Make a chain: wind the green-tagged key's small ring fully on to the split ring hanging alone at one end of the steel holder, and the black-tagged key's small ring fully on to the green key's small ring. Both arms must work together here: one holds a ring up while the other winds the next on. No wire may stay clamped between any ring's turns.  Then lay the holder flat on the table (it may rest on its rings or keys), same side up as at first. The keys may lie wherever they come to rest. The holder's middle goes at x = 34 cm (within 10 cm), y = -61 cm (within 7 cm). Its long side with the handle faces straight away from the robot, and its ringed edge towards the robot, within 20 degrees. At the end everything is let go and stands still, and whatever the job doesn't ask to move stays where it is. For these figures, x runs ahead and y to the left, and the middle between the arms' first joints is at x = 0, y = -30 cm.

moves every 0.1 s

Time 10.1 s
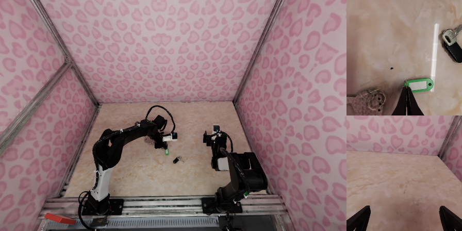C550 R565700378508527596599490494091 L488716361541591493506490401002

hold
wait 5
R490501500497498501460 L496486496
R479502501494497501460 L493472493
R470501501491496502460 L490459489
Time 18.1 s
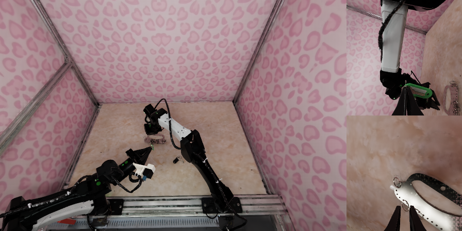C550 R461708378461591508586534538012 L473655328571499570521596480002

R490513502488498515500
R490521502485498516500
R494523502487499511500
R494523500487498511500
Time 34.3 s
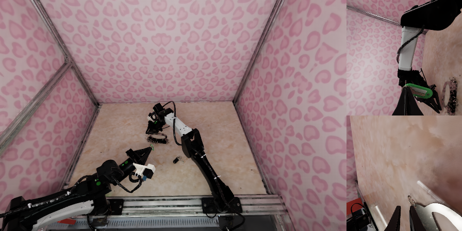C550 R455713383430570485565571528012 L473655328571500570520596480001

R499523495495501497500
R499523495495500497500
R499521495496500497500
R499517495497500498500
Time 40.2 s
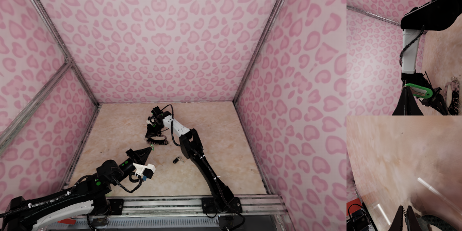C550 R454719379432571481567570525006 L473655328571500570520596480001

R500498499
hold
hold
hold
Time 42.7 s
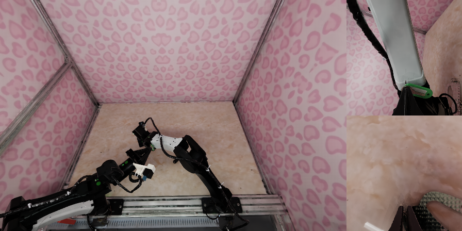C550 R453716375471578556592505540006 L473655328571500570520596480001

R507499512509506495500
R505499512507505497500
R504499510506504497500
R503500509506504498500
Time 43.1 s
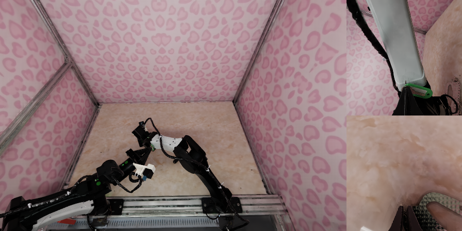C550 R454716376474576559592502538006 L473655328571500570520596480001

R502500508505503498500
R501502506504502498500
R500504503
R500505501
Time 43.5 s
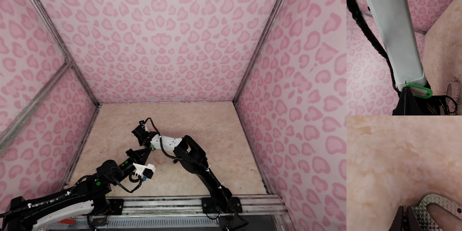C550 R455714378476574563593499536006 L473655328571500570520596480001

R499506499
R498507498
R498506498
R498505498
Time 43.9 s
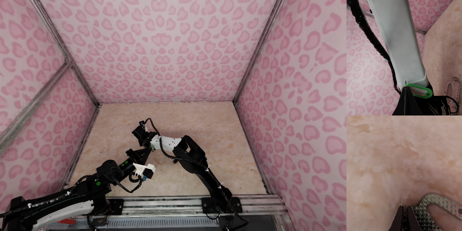C550 R455715378477574563593498536006 L473655328571500570520596480001

R498501499
R499498499
R498498499
R499499499
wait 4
R499501499
R499502499
R499503499
R499503499
R499503499
R499503499
R499502499
R499502499
R499502499
R499502499
R500502499
hold
R500502499
R500503500
R500504500
R500504500
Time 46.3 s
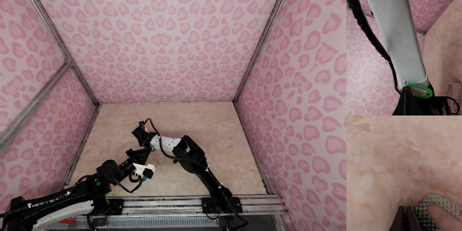C550 R454716378477574563593499536006 L473655328571500570520596480001

R501504499
R501504499
R502504499
R502504499
R502504499
R502504498
R502504498
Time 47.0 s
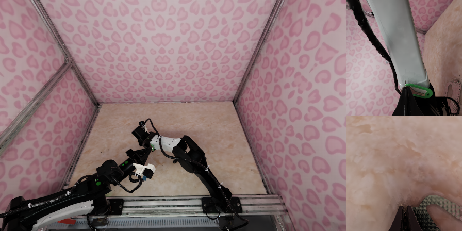C550 R454716379476573563593499536006 L473655328571500570520596480001

R502504498
R502504498
R502504498
R503504498
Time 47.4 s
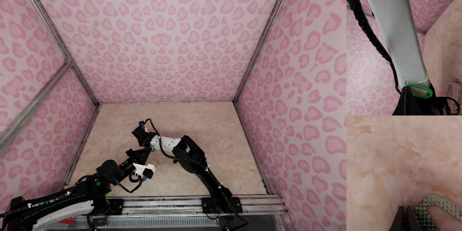C550 R454716379476573564593500536006 L473655328571500570520596480001

R503504498
R503504498
R503504498
R503504498
R503504498
R503503498
R503503498
R503503498
R503503498
R503503498
R503503498
R503503498
R503503498
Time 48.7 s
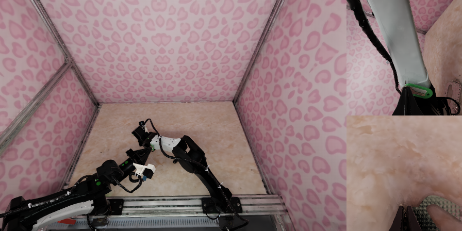C550 R453716379476573564593500536005 L473655328571500570520596480001

R503503498499500499514
R503503498499500499506
R501501499
R492489506502500504500
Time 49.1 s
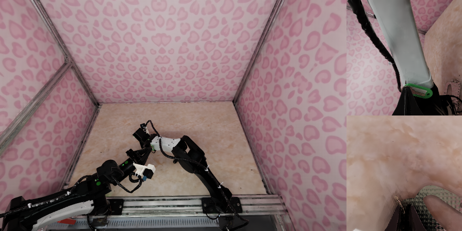C550 R457720376480577561593496536012 L473655328571500570520596479001

R490485508503500506500
R490486508503500506500
R491487507503500505500
R492487507501495503500
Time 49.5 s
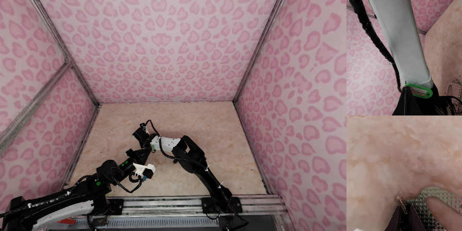C550 R456719376478577560593497537012 L473655328571499570521596480001

R493490506499490501500
R496494504496485498500
R501498504494483496500
R504500503493482494500
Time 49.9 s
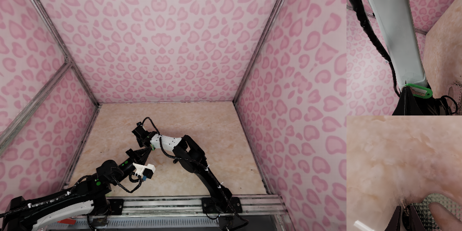C550 R452717376471578556588498548012 L473654328571499570521596480001

R507503503492482493500
R508506500491481492500
R508509497490481491500
R509509496490480491500
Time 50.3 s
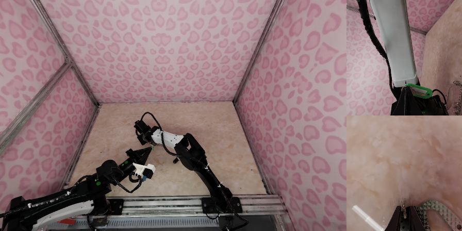C550 R452716378465583543576498565012 L473655328571499570521596480001

R509508496490480491500
R510508496490480491500
R511508496489480491500
R512508495491486493500
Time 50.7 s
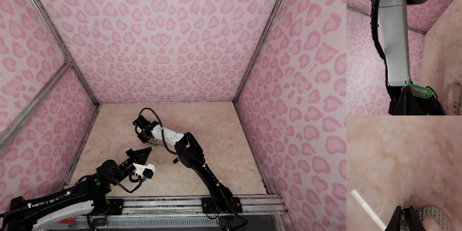C550 R452716379464588532563498578012 L473655328571500570520596480001

R513509493493491494500
R513509493495496496500
R511507496496498497500
R510506498497499498500
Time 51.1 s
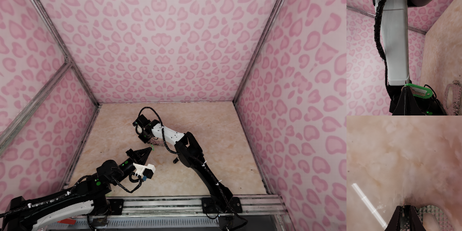C550 R453716378464589527559499581012 L473655328571500570520596480001

R510506499497500498500
R508505498497500498500
R507503500
R505502500
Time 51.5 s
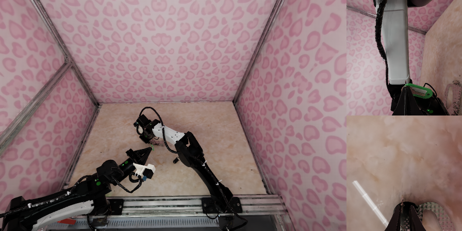C550 R454718377466590525558500581012 L473655328571500570520596480001

R502501500
hold
hold
hold
R499500499500500500488
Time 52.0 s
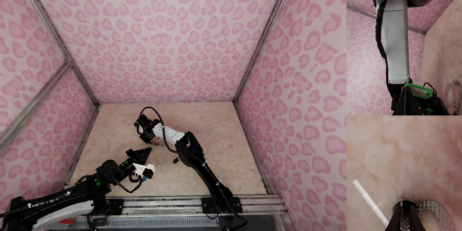C550 R455718377466591525559500581007 L473655328571500570520596480001

R498500499500500500488
R497500499
R497499500
R497499500
R497499500
R496499501
R496499501
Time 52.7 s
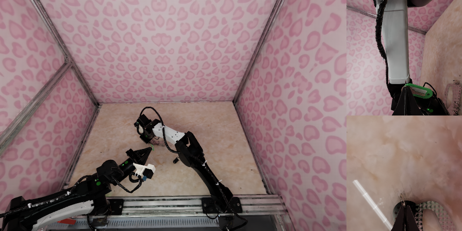C550 R455718377466591524559500581002 L473655328571500570520596480001

R496499501
R496499501
R496499501
R497499501
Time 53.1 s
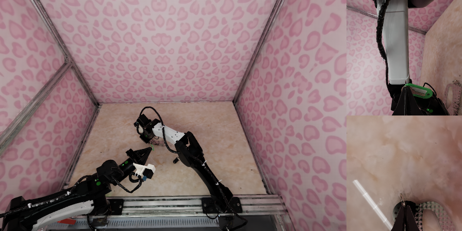C550 R455718377466591524559500581002 L473655328571500570520596480001

R497499500
R498499500
R498499500
R498499499
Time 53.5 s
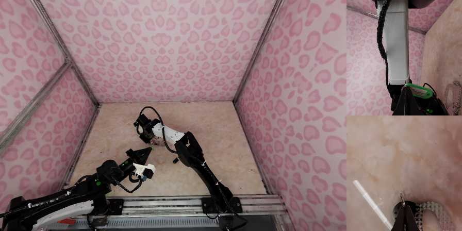C550 R455718377466591524559500581002 L473655328571500570520596480001

hold
hold
hold
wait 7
R500499501501500500514
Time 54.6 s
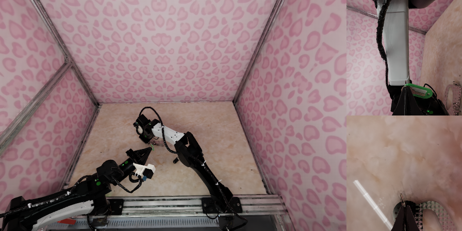C550 R454718377466591524559500581003 L473655328571500570520596480001

R500499501500500500508
R500499501500500500505
hold
hold
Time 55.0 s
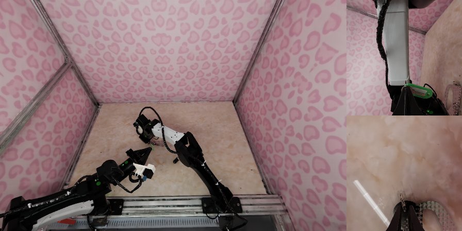C550 R454718377466591524559500581010 L473655328571500570520596480001

hold
hold
hold
R502501500
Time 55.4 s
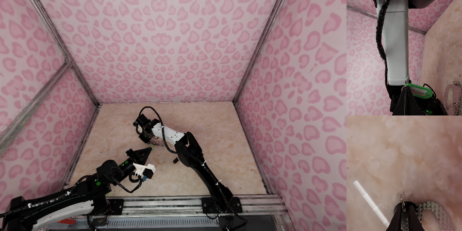C550 R454717377466591525559500581010 L473655328571500570520596480001

R499501498
R497501498
R497501498
R498502497
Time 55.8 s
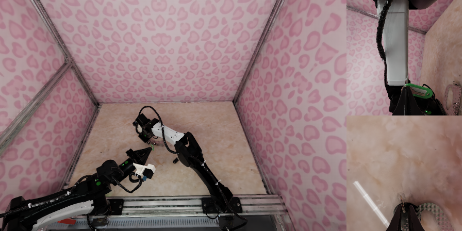C550 R453716378465590525559500581010 L473655328571500570520596480001

R499503496
R499503496
R498503497
R498503497
R499502497
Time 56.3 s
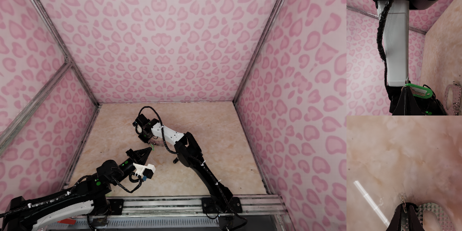C550 R453717377466591524559500581010 L473655328571500570520596480001

R500501498
hold
hold
hold
R501501500500500500490
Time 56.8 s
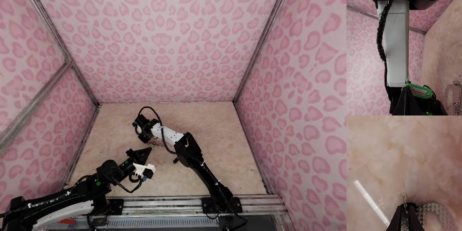C550 R453717377466591524559500581006 L473655328571500570520596480001

R501500500500500500490
hold
hold
hold
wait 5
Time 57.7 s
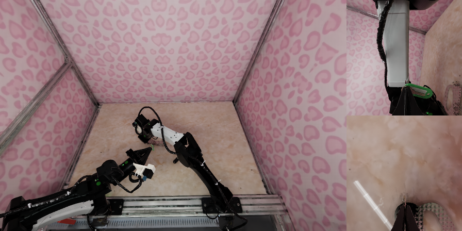C550 R453717377466591525559500581002 L473655328571500570520596480001

hold
hold
R502501499
R502501499
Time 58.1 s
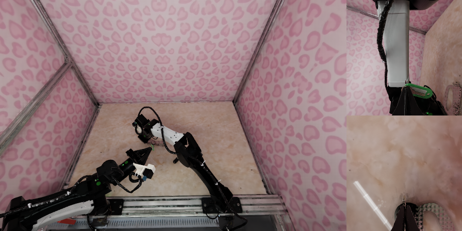C550 R452717377465590525559500581002 L473655328571500570520596480001

R506486499502500503498
R510471499505501506498
R512461499506501508498
R506447505510501512498
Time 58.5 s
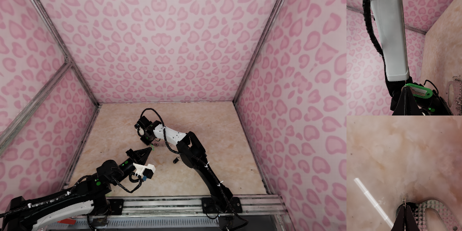C550 R457717373467591523559500581002 L473655328571500570520596480001

R501434513514502517498
R499430516515502518498
R504431516515502519498
R510435515515501520498
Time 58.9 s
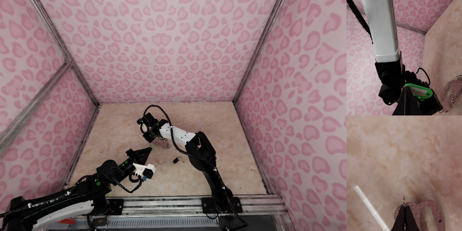C550 R462703373458585532560499580002 L473655328571500570520596480001

R514444512514501519498
R516443513515501519498
R515439513517500520498
R513440512517500520499
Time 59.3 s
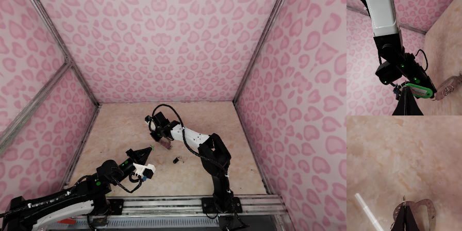C550 R472695373451578539563501577002 L473655328571500570520596480001

R516439510518500520498
R517439509519500520499
R516442507518499519499
R517442503519499519499
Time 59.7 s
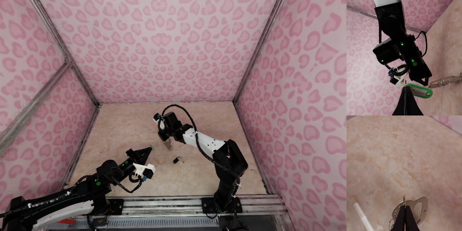C550 R482687372443568547565502576002 L473655328571500570520596480001

R519443499520499520499
R519447496519499519499
R520444497520499519499
R520442497521499520499
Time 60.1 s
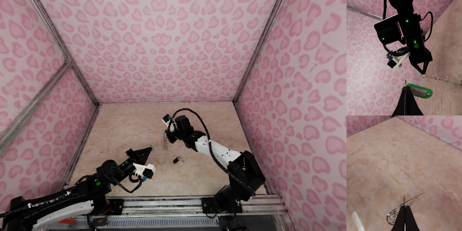C550 R490682368438558553566502575002 L473655328571500570520596480001

R519443497521499519499
R514445488522500519499
R508448479522500520499
R505453475521500519499
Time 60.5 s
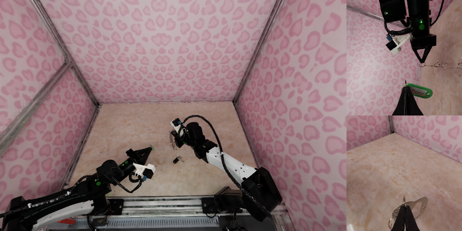C550 R500676360433542561568502574002 L473655328571500570520596480001

R503452472522500520499 L504500504
R503450471523501521499 L508500508
R504451472522502520499 L511498510
R495451473520503519499 L513493512
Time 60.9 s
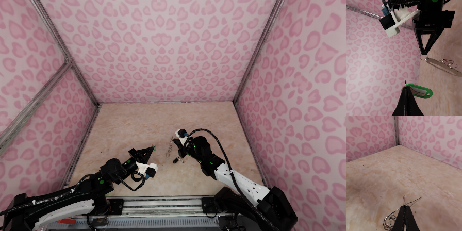C550 R502675349428529563566501575002 L475658330571503571518596478001

R487452475518503517499 L513488511502501496500
R483457476515503515499 L513483510503501495500
R491462488512505513499 L510483505503502495500
R495462493511506513499 L508485505503502495500
